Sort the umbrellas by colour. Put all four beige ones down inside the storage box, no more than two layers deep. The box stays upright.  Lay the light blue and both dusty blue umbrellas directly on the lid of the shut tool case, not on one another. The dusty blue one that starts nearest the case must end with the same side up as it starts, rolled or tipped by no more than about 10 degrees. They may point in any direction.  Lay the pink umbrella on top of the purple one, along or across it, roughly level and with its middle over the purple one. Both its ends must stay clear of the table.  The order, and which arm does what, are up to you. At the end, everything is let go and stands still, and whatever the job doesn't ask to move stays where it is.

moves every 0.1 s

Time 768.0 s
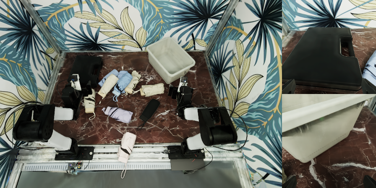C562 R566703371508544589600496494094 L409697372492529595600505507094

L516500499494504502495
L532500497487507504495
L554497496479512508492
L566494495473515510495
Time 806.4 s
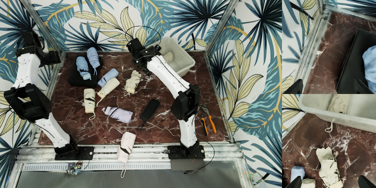C562 R508671382509582557579529446080 L370673393478582553594504534073

R467529459489489485500
R468547473488489484500
R473561491488490483500
R477563502489490485500
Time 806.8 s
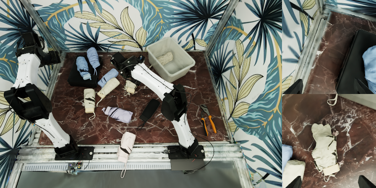C562 R493688374512587548588513454080 L370673393478582553594504534073

R482549507492491488500
R485536509495491491500
R488521507497492494500
R490515504497493495500
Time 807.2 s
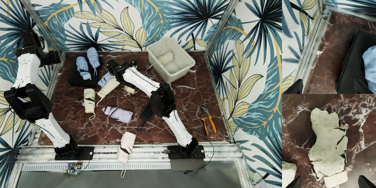C562 R487703377516589544592503461080 L370673393478582553594504534073

R496506501498495496500
R501500500498497497500
R505496497498498497500
R505495498498498497500
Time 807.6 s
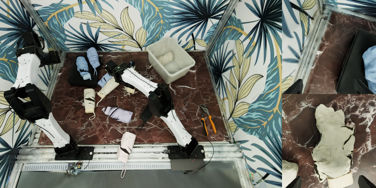C562 R486704378515589544593502463080 L370673393478582553594504534073

R506495498498499497500
R506495497498499497500
R507498497498499497500
R507500497498499497500
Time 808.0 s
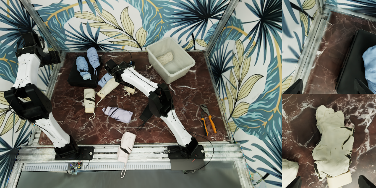C562 R486703377516589543593501464080 L370673393478582553594504534073

R505500498
R504500499
R503500500
R502499501
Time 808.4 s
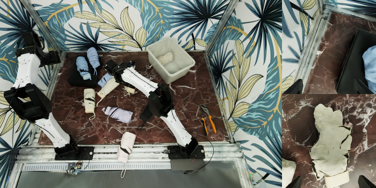C562 R486703377516589542594499465080 L370673393478582553594504534073

hold
R506507507501499500500
R511514514501498500500
R513524520501497500500
R513523528503497503500
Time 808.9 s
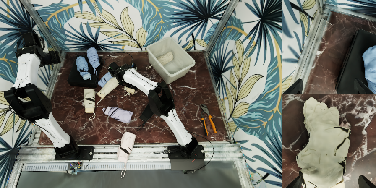C562 R491711379520590540594494467080 L370673393478582553594504534073

R506522527504497505500
R499522521504497505500
R494516515504497504500
R494515511503498503500
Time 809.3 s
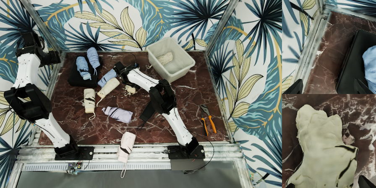C562 R494717384517589542595497468080 L370673393478582553594504534073

R494512507502499503500
R496510505
R496509503
R496508502
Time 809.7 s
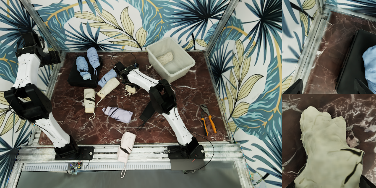C562 R493718385516589544595499469080 L370673393478582553594504534073

R496508501
R497508501
R498508501
R499506500
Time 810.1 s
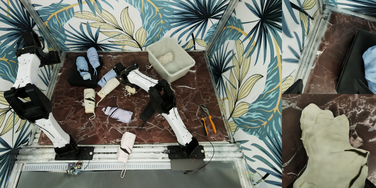C562 R493720385515589543595499469080 L370673393478582553594504534073

R499502500
hold
hold
hold
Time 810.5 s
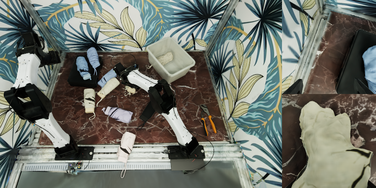C562 R493720385515589543595499469080 L370673393478582553594504534073

R500499500500500500460
R499499500500500500460
R500499500500500500460
R500499500500500500460
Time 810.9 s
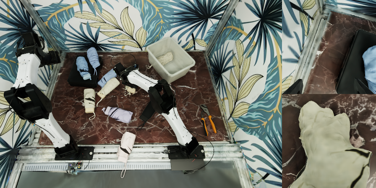C562 R493720385515589543595499469053 L370673393478582553594504534073

R500499501500500500460
R500499500500500500460
R499482500
R499466500
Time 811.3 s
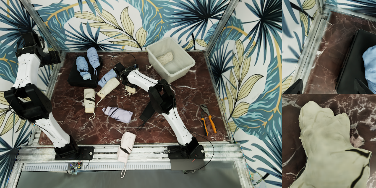C562 R493720385515589542595499469053 L370673393478582553594504534073

R504445498501502501490
R510430497504504502490
R523418489506509503490
R533404482509513505490
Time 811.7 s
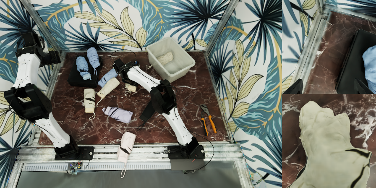C562 R495709382517590539594497467053 L370673393478582553594504534073

R540389481513516507490
R547387481515518507490
R557398488515521506490
R566413494514523505490
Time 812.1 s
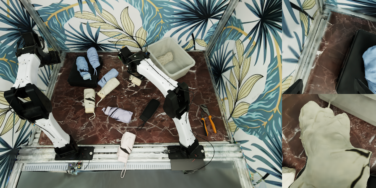C562 R506681378516588546588509453053 L370673393478582553594504534073

R575431510513524504490
R580441523514524505490
R579452537516521505490
R576461544516518505490
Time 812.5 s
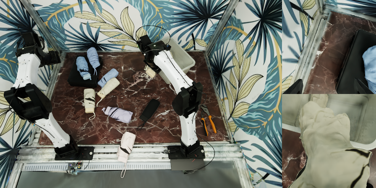C562 R530672385524586545574513434053 L370673393478582553594504534073

R568468550517516505490
R561473555518514506490
R547487555517513506490
R537502552515512505490
